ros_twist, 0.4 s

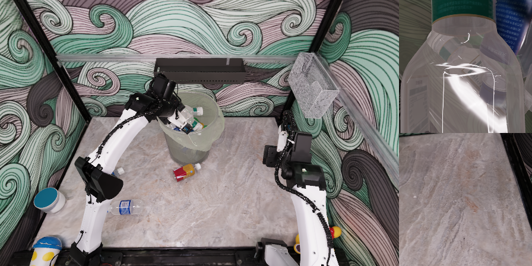R 298 -348 278, 75 -10 -66, -13 -99 0, 68. L 491 14 301, 66 -29 -70, -36 69 -63, 52. Camera -128 -64 881, 65 -1 -76, -1 -100 1

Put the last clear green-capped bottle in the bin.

right_twist: {linear: {x: 0.000, y: 0.000, z: 0.000}, angular: {x: 0.00, y: 0.00, z: 0.00}}
right_gripper: {position: 0.069}
left_twist: {linear: {x: 0.001, y: -0.001, z: -0.003}, angular: {x: 0.00, y: 0.00, z: 0.00}}
left_gripper: {position: 0.012}
